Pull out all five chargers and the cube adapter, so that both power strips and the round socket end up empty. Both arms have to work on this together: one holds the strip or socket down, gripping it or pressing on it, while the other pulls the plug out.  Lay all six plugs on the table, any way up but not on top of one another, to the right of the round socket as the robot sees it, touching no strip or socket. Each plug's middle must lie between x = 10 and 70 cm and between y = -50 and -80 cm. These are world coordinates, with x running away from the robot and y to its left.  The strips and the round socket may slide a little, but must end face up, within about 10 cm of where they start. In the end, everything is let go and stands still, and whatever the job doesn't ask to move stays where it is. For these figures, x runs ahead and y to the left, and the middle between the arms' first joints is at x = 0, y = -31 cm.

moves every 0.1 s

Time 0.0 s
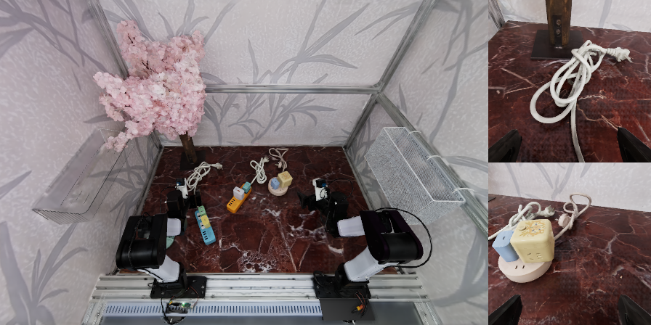C550 R574704379465535587593504536093 L432707379497544590600493507093

R502510488489502499500 L497512482488500506500
R504520476477503498500 L494523463476500512500
R504500475479506497500 L494505453477500521500
R503477479484508496500 L496488449480502528500
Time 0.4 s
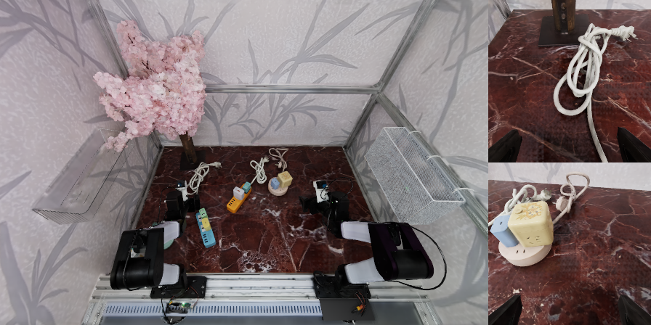C550 R575705374469547583595507531093 L431706371490553584600506508093

R495459484490509495500 L500477447483504535476
R490453485492511494500 L499475444484504540477
R474454481492510495493 L500477444485503544460
R463456479491509495493 L500477446486502545468
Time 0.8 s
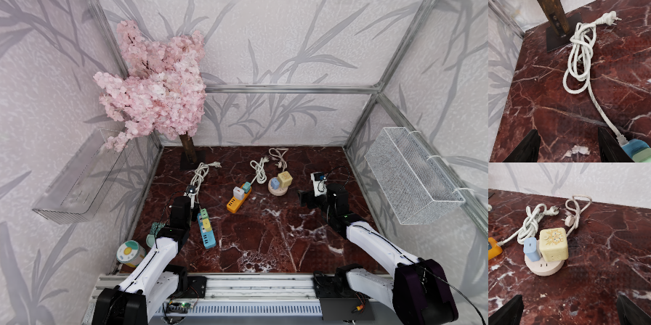C550 R566686370474550583596503529088 L437694357480553582592540497048

R448462476490506495484 L502479448488502544460
R441467475491505495488 L502480450490501543470
R435479473489504495482 L504486452492502540473
R433490473488504494487 L506488455494503537487
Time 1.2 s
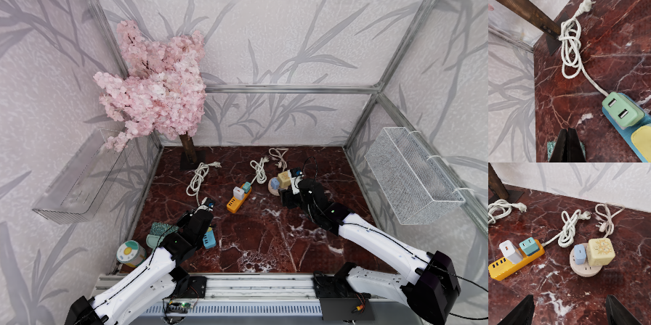C550 R539674362470557577594502535065 L447689343473550582569570480000

R433499474487504493482 L508492461496504532500
R433501474488504493488 L511495466498504528500
R433505475488504493489 L518502472499505524500
R433508475488503492495 L524508477500506521500
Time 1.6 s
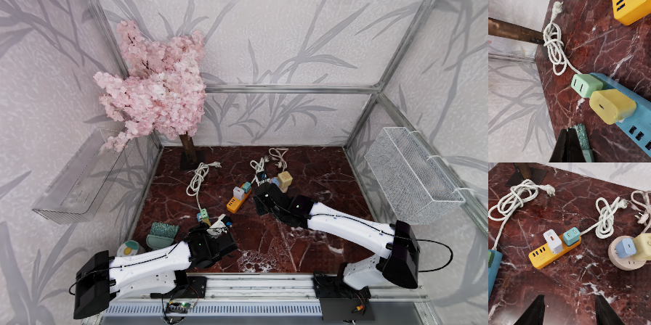C550 R512675353471568567592500540047 L458692332471548583541584465000

R434514476489503492500 L520516482501506521500
R435517476489502492500 L514522485501507521500
R437522477490502492500 L503516491502504517500
R438524479491502492500 L496510495503502513500
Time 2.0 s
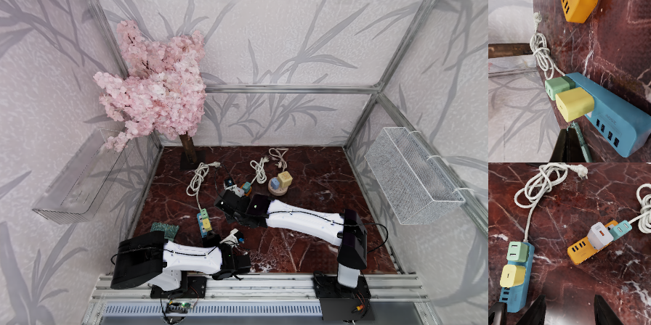C550 R485680345474577558591498542046 L465702327468545583519589459000

R438527483493501495500 L492501499504500508500
R438529486494501498500 L491496500504500506500
R450534489495501499500 L493493501504501504500
R458536491496500500500 L493492501503501505500
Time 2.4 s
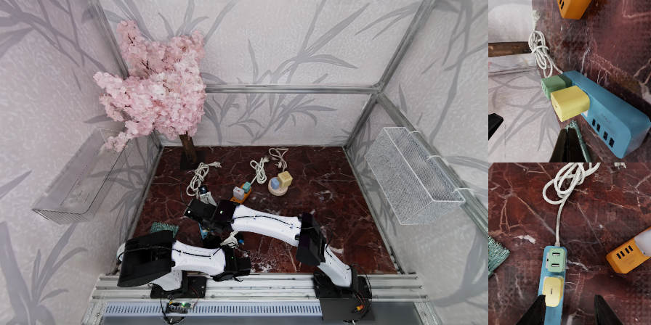C550 R465688342474580555590500543046 L464703327467544583518590460000

R479532492497500497500 L493492501503501505500
R491525493498500497500 L494492502503501505500
R499513495498501497500 L494493501503501505500
R500505496 L495495501502501504500
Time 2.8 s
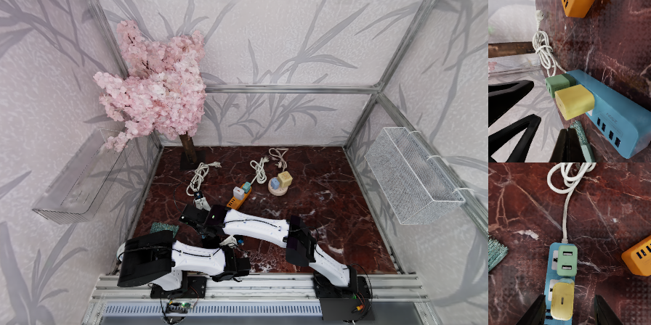C550 R460697341476581553590499543046 L464702327467541585515591462000

R500504496 L496497500
R499505496 L498498500
R499506496
R499505497
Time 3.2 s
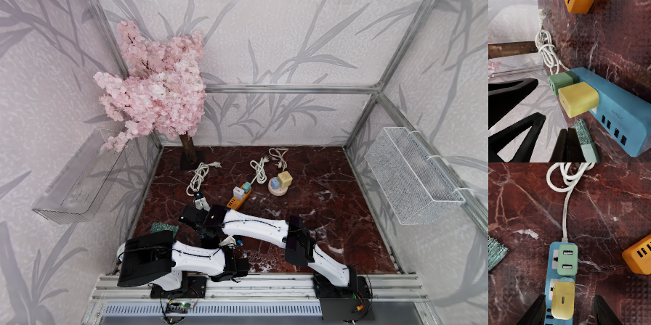C550 R460697340477582552590499543046 L463701327466540585513592462000

R500503497
hold
hold
hold
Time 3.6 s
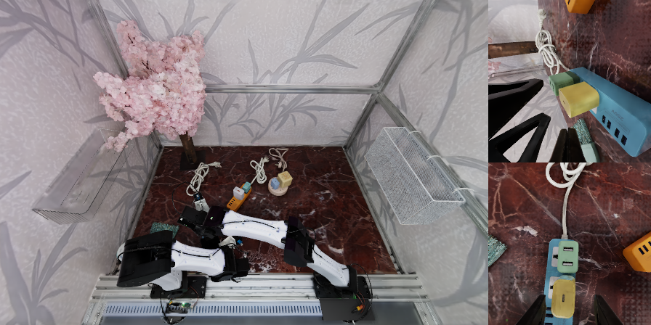C550 R460698340478583552590498543046 L463701327466540585513592462000

R499498501
hold
hold
hold
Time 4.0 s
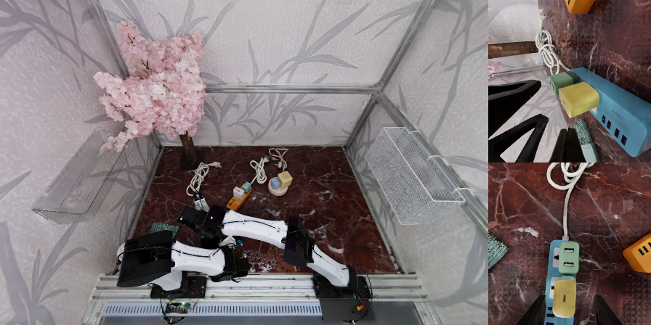C550 R460697340477582552590498543046 L463701327466540585513592462000

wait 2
R503501493500504500500 L501501493500499498500
R506500486500508500500 L501501486500499497500
R504501483501507500500 L503503484499501499500
R501500483502505500500 L503504486498501502500
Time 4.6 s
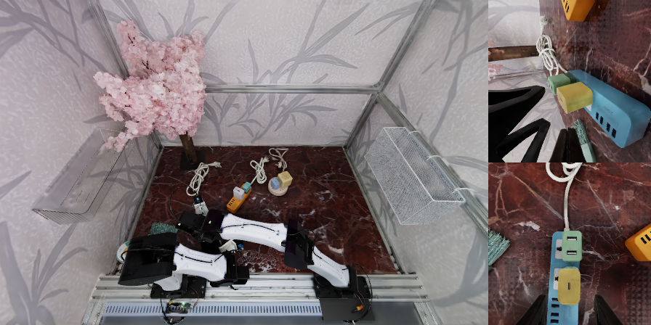C550 R460698335478583552592499540046 L465701324471540587514592463000

R501499492502503500500 L500504492
R503499500502503499500 L498503496498498502500
R504499506502503499500 L497502498498498502500
R504499507503503499500 L497502498498498502500
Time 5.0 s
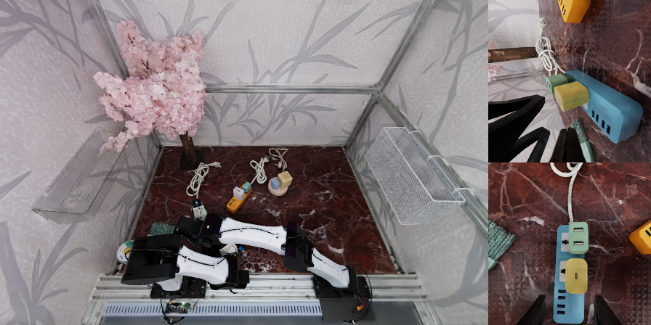C550 R459698332478583552592500539046 L465701322471540587514592463000

R504500507503503499500 L497502498498498502500
R504500506503502499500 L497502498498498502500
R504500505 L498501499
R503501503
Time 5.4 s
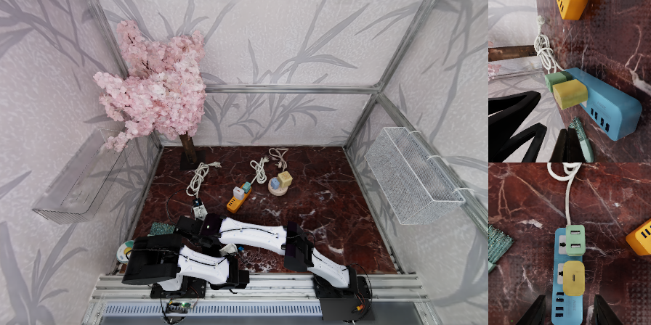C550 R460697333479582553593499538046 L465702322470540586513591462000

R502501502
R502502501
R501501500
hold
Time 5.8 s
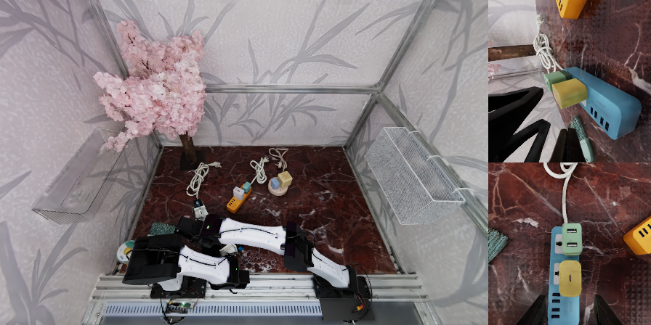C550 R461699333481582554593497537046 L465702322469541586513591461000

R498497500
R498496500
R498497500
R499497500
R499497500
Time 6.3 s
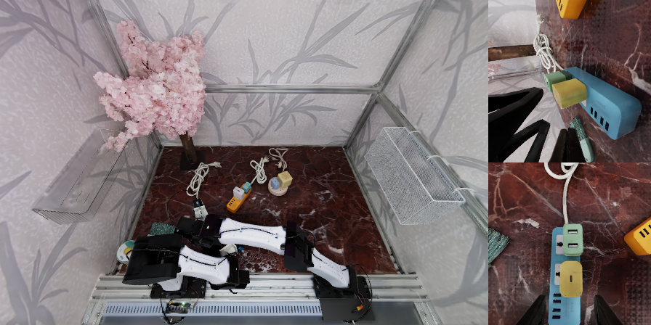C550 R460698333480582554593498537046 L465702322469541586513591461000

R499497500
R500497499
R500497499
R500497500
R500497500
R500498500
R500498499
R500498499
R494502506500500503500 L508512506501502496500
R488507512500500505500 L515524511501504492500
R488515514500500504500 L508530513502503494500
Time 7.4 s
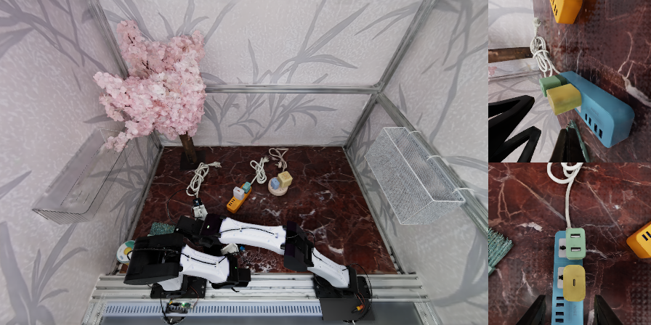C550 R459698334479581555593499537046 L466704323471542586514591461000

R490525515 L498530512502501497500
R495536510 L494525508501500500500
R499546504498499496500 L493522504501500501500
R501546500497499494500 L496520500498499499500
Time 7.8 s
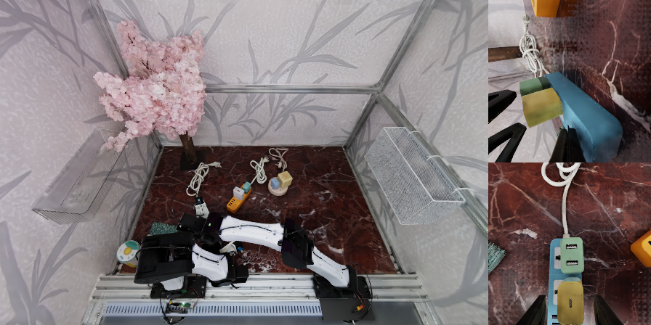C550 R459703339478580556593501536046 L463713325469543585512590459000

R500538500498499495500 L496520497495498497500
R500529500498499497500 L497521493492496495500
R500525500498499497500 L497527489488494493500
R500520500498499497500 L497530487486493492500
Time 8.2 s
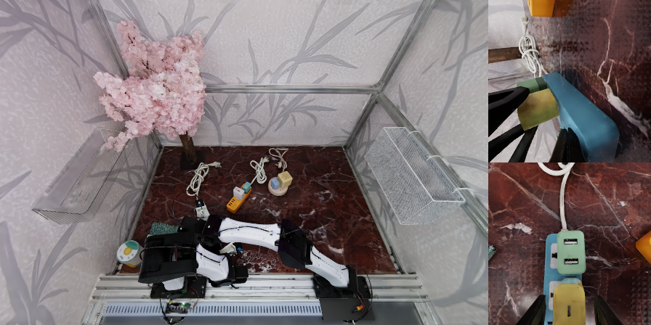C550 R459707338479581555593499536046 L463714325470542586511591460000

R499517500 L497533485485493491500
R499516500 L497532485485493491500
R499515500 L496532485485493492500
R499513500498499498460 L496532485485493492500
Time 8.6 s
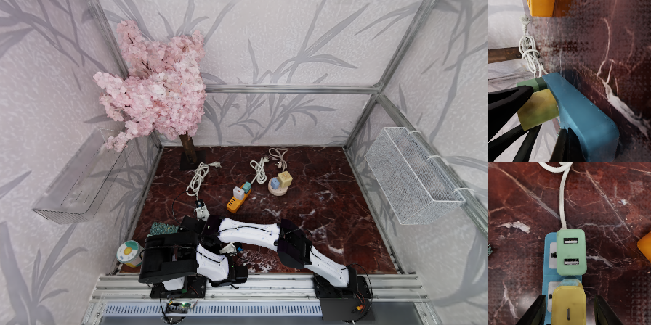C550 R459709339480581555593498536037 L463714325470541586511591460000

R499509500499500499460 L496532485485493492500
R498508500499500499473 L496532485484493492500
R498508499499500500474 L496532485484493492500
R498508499499500500474 L496532485484493492500
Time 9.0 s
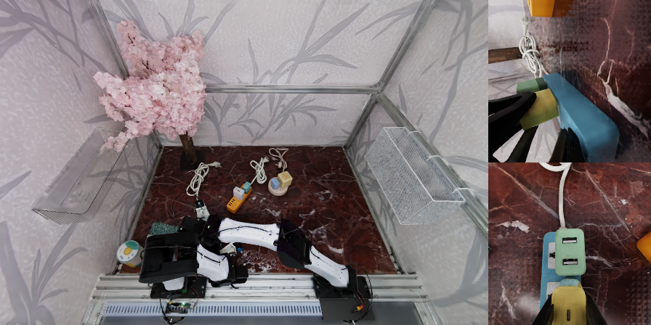C550 R459709339480581555593498537027 L463714325470541586510591460000

R502502498499500498490 L496532485484493492500
R505497497499500497490 L496532485484493491500
R505488497 L496532485484493491500
R505479497500501498490 L496532485484493492500
R506470496 L496532485484493492500
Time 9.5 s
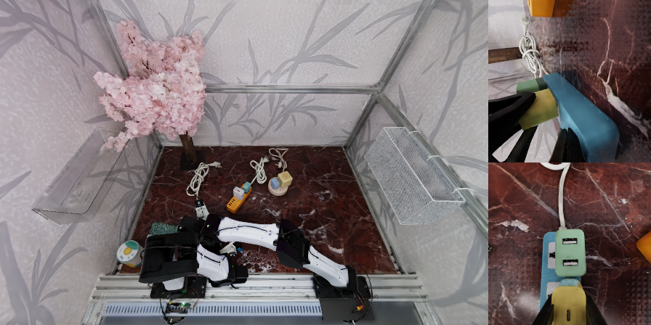C550 R459709339481582554593497537027 L463714325470541586510591460000

R507462497 L496532485484493492500
R504453497502501502490 L496532485484492492500
R501444497503501505490 L495532485484492492500
R497438497504501508490 L495532485484492492500
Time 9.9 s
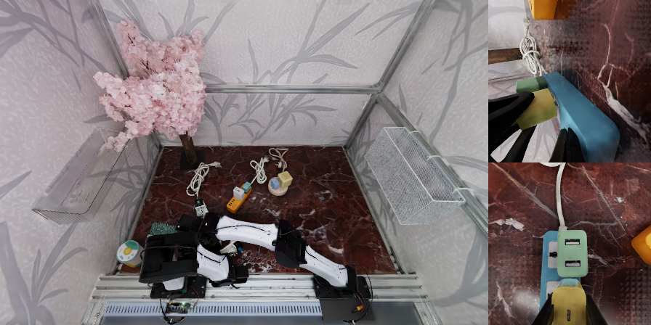C550 R460708339485583553593494536027 L464714325470541586512591460000

R493432497505500511490 L494532484484492492500
R493441497505500511490 L494532484484492493500
R499461496504501506490 L494532484484492492500
R502474497503501503490 L494532484484492492500
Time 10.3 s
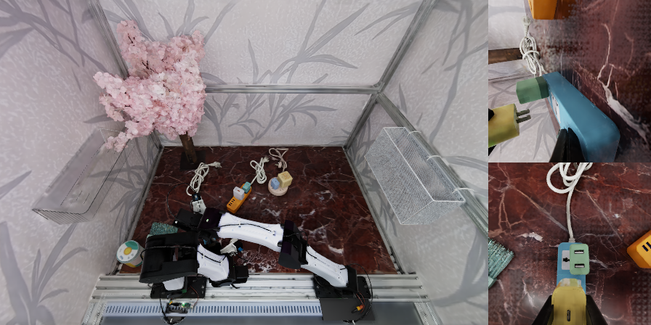C550 R457696339478581555593501536027 L464714325470541586512591460000

R503477498503501502490 L494532484484492492500
R503482498503501502490 L494532484484492492500
R503482498503501502490 L494532484484492492500
R502483498503501502490 L494532484484492492500
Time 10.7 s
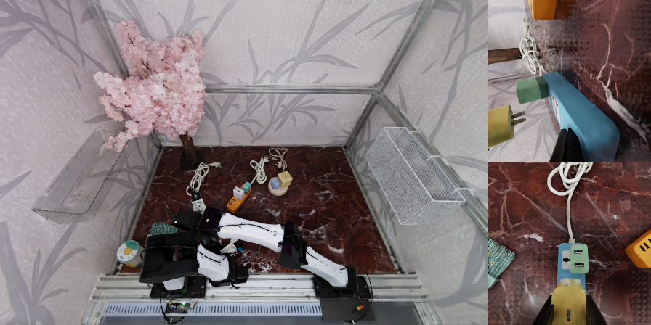C550 R457695338478580556593500536027 L464714325470541586512591461000

R502484499502501502490 L494532484484492492500
R502486500 L494532484484492492500
R501490501 L494532484484492492500
R500494501 L494532484484492492500
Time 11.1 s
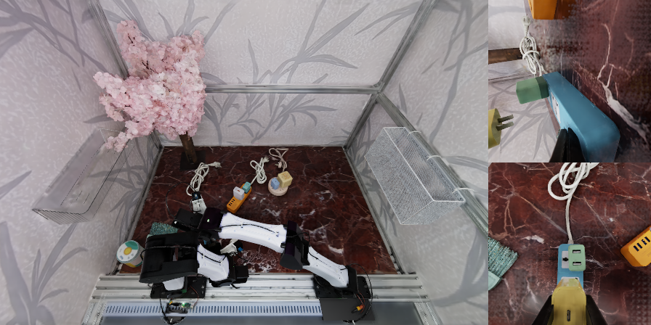C550 R458692338478579557594501535027 L464714325470541586512591461000

R499497501 L494532484484492492500
L494532484484492492500
L494532484484492492500
R500503501 L494532484484492492500
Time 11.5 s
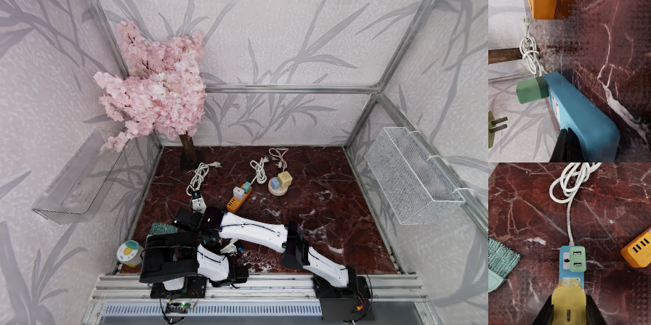C550 R458690338477579557594502535027 L464714325470541586512591461000

R500504501 L494532484484492492500
R500504500 L494532484484493492500
R500504500 L494532484484492492500
R500504500 L494532484484492493500
R500504501 L493532484484493493500
R500504500 L494532484484492492500
R500504500 L494532484484492492500
R500504500 L494532484484493493500
R500504500 L494532484484493492500
R500504500 L494532484484492492500
R503504497496500503490 L493532484484492493500
R507504496492501506490 L494532484484493493500
R526503493487502505490 L494532484484493492500
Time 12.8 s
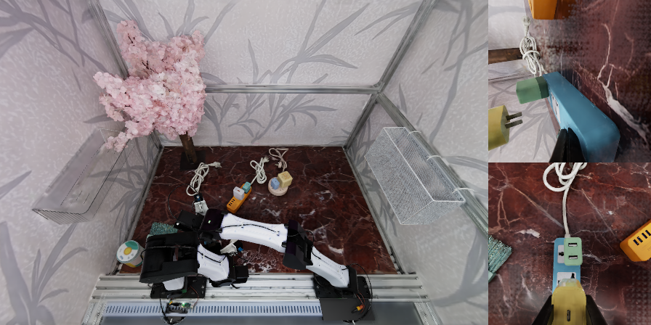C550 R461696336480582554594500535027 L464714325470541586512591461000

R539492494485504507490 L494532484484492492500
R557487496483506506490 L494527487486494494500
R566487496482506505490 L494523490489495495500
R573493494481506503490 L494516493492497499500
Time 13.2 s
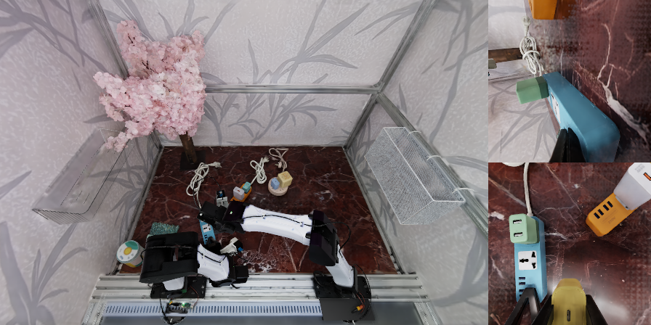C550 R483694336484590541596505527027 L464714325470541586512591461000

R577500491480505501490 L493508497495499503500
R579505490479505500490 L497503501494501504500
R580506489479504500490 L500499505494502506500
R581507488479502499490 L500496517493494498500
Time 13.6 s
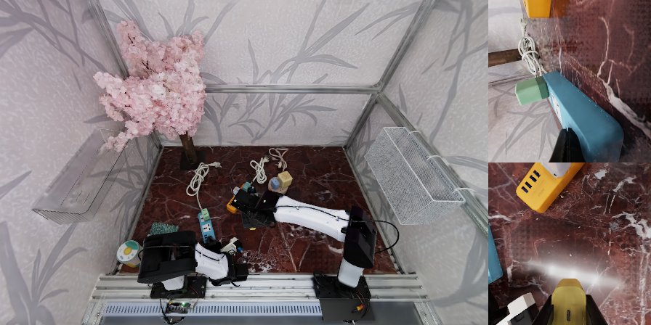C550 R511695336489596525598507516027 L463714326468543585506590457000

R583507487478501498490 L502492529495487490500
R583508486478500498490 L499495533497484487500
R583510485478499498490 L497500531499485489500
R584511484478498498490 L495510517497491494500
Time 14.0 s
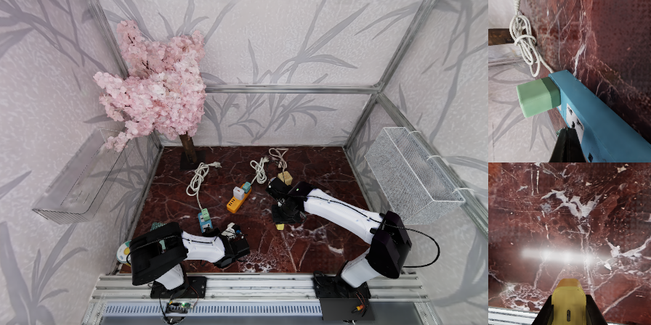C550 R540697337492599508600507505027 L459712336456548576522588457000

R583511485479498498490 L496516508495495496500
R583513486479498498490 L500521498492498496500
R582514487480499498490 L500524493490498495500
R581517487479500499490 L500526488488498494500
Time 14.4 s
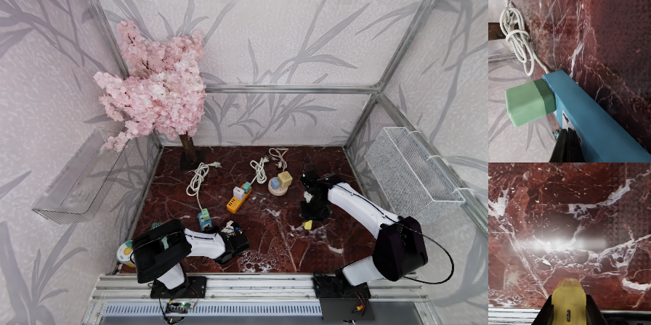C550 R569700339496600494600504493027 L459714337454550573523586455000

R579519488480502499490 L500531484485498492500
R574525488479504500490 L499534482483498492500
R569529489479505501490 L499536480482498491500
R555529489482505502490 L499536480482498491500
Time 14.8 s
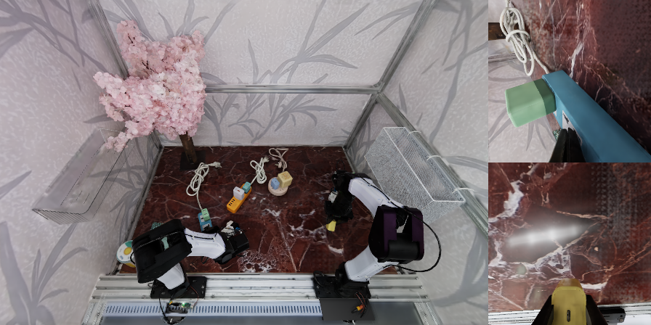C550 R595708339495597477598500478027 L459714337454550573523586455000

R543526492485504502490 L499536480482498491500
R526520494490501503490 L499535480482498491500
R514517496492500503490 L499535480482498492500
R505512494493499504490 L499535480482498492500
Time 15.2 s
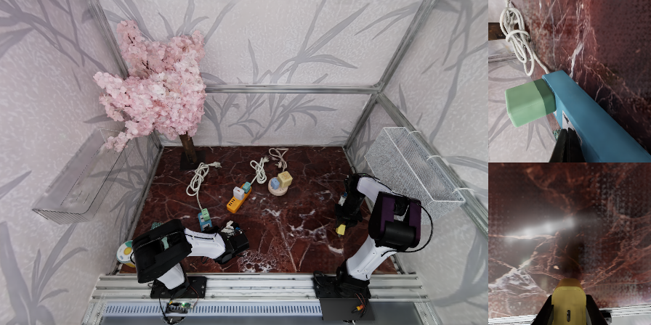C550 R606715338493595469596498473027 L459714337454550573522586455000

R500509492494499504490 L499535480482498491500
R498505493495498504490 L499535480482498491500
R497503493495499503490 L499535480482498491500
R496502492495499503490 L499536480482498491500
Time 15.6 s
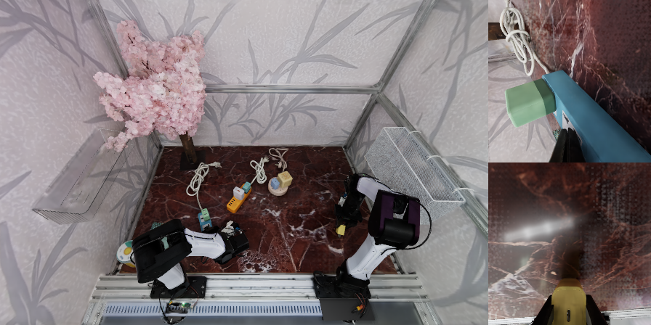C550 R606716338493595469596499474027 L459714337454550573522586455000

R496502492495499503490 L499535480482498491500
R496502492495499503490 L499535480482498491500
R496502492495499503490 L499535480482498491500
R496502492495499503521 L499535480482498491500
R496501492495499503521 L499536480482498491500
R496501493496500503518 L499535480482497491500
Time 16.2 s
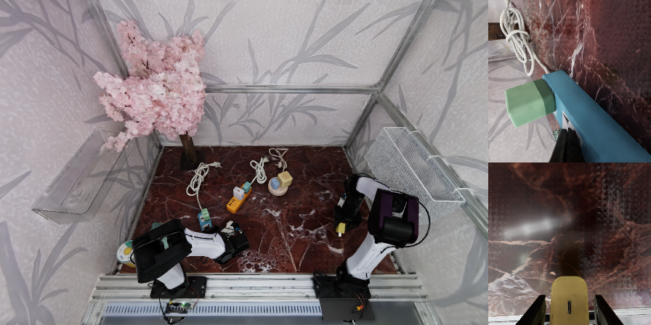C550 R606717337492594465597499475046 L459714337454550573522586455000

R497499496 L499535480482497491500
R498498498 L499535480482498491500
R499498499 L499535480482498491500
L499535480482498491500
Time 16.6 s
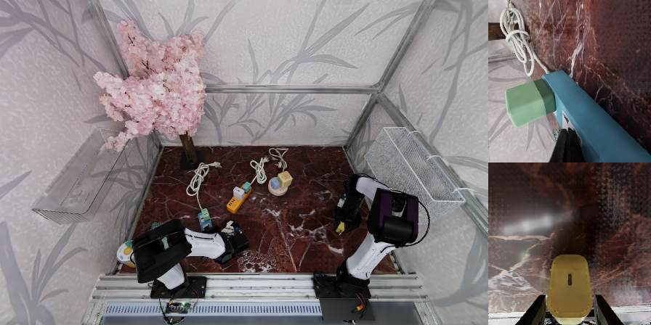C550 R605717336491593464597499475046 L459714337454550573522586455000

L499535480482497491500
L499536480482497491500
L499535480482498491500
L499535480482498491500
R497487497498499502500 L499536480482498491500
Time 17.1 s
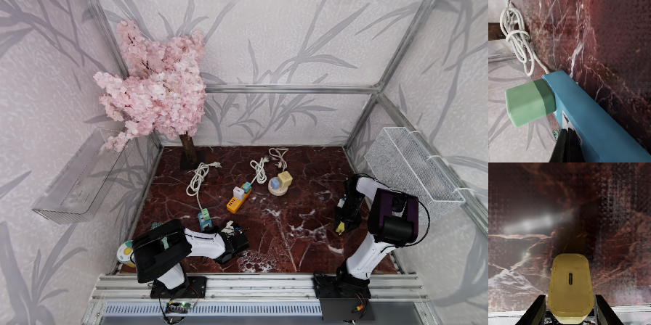C550 R605716336490593463597500475046 L459714337454550573522586455000

R493475493495499504500 L500535480482497491500
R483466502501496507500 L499535480482497491500
R473462510507493510500 L499535480482498491500
R454462514514486513500 L500535480482498491500
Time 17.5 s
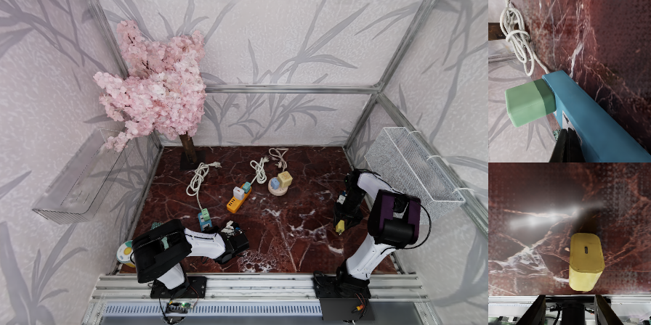C550 R603710337486592463597505476046 L459714337454550573522586455000

R437463515518479515500 L499536480482498491500
R423467514519474517500 L499535480482497491500
R418471514520472518500 L499535480482498491500
R416474516521470519500 L500535480482498491500
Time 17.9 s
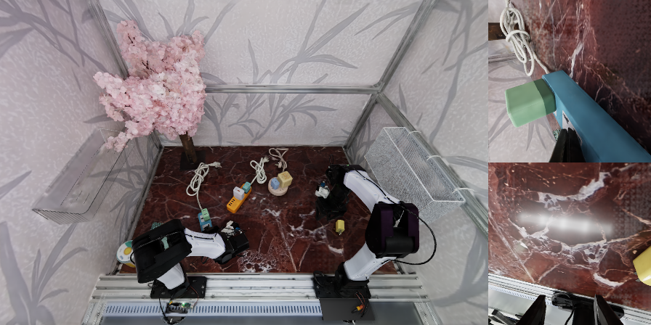C550 R578699341480595475597523509046 L459714337454550573522586455000

R415476518523470520500 L499536480482498491500
R413476521525469521507 L499536480482497491500
R411476522526469522507 L499535480482497491500
R409476521526468523506 L499535480482498491500
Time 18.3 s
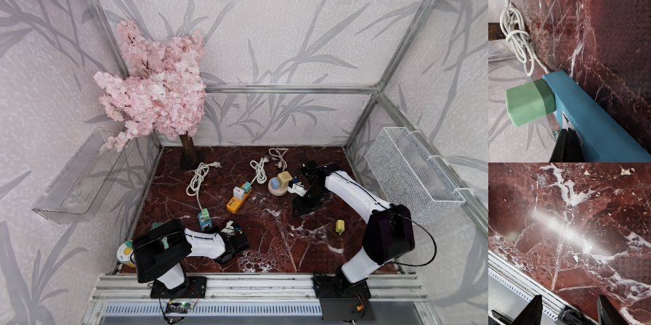C550 R552694343470594484582534546053 L459714337454550573522586455000

R408477521526467524500 L500535480482498491500
R407480519524466524500 L499535480482498491500
R406484518523466523500 L499535480482497491500
R406487516522466523500 L499536480482497491500
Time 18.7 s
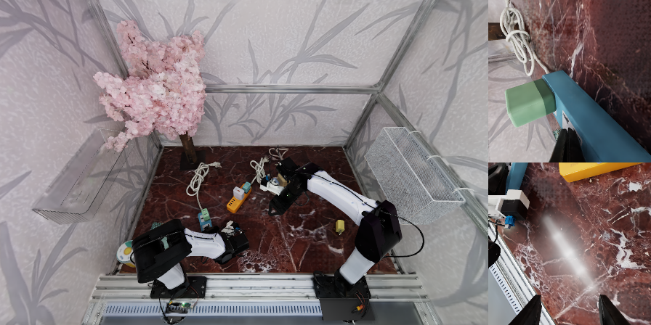C550 R526689345457589488553536577055 L459714337454550573522586455000

R406486515522466524500 L499535480482498491500
R406487513522465525500 L499535480482498491500
R406488512522464525500 L499535480482498491500
R407492509521464525500 L499535480482497491500
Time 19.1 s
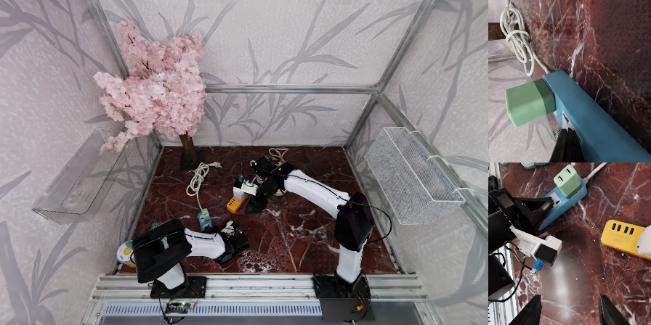C550 R499688348445582485516528595055 L459714337454550573522586455000

R408495508520465525500 L499535480482497491500
R409501509519468524500 L499536480482498491500
R411505510519470523500 L499535480482498491500
R423513510515477520500 L499535480482498491500
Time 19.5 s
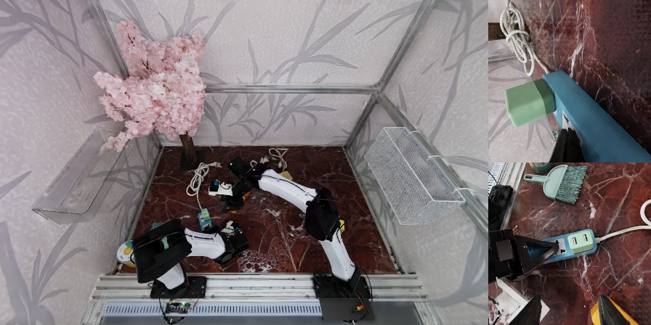C550 R473691351436574479482512598055 L459714337454550573522586455000

R436519508512482517500 L499535480482497491500
R459519503507489511500 L499535480482497491500
R473514501505493508500 L499536480482498491500
R483504500503495507500 L499535480482498491500
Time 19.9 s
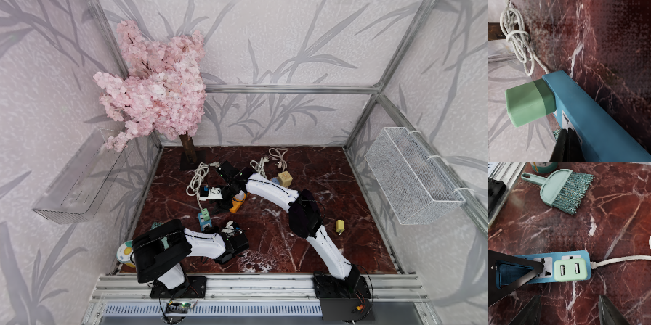C550 R464700352435572475471507596055 L459714337454550573522586455000

R485496501503496508500 L499535480482498491500
R485495501503497508500 L499536480482497491500
R486496501502498507500 L499535480482497491500
R486497500502498506500 L499535480482498491500
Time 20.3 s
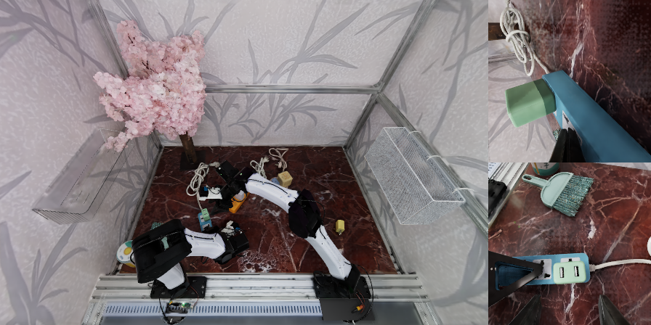C550 R463699352434571475470505595055 L459714337454550573522586455000

R487498500502498506500 L499535480482498491500
R489498500502498505500 L499535480482498491500
R491499499501499504500 L499535480482497491500
R494499499 L499535480482497491500
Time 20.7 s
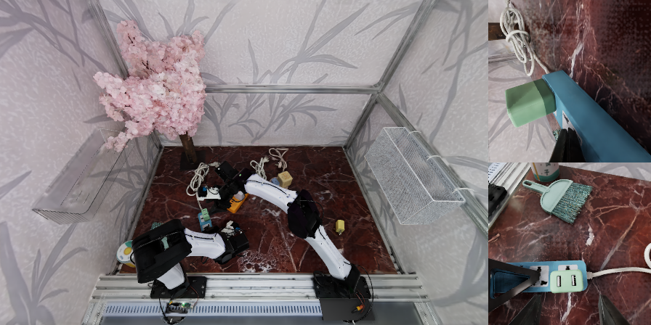C550 R460699352432569475468503595055 L459714337454550573522586455000

R497499500 L499535480482498491500
L500535480482498491500
R501502501 L499536480482498491500
R502502501 L499535480482497491500
